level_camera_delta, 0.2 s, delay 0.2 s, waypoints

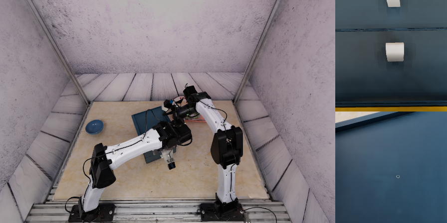R -17 648 504, -85 51 -10, -10 2 99, 86. L -39 709 397, -20 87 45, -92 -1 -39, 63. Camera 892, -1 75 66, 100 1 0

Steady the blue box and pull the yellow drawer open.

R500499500500499500500 L496497506501501499499
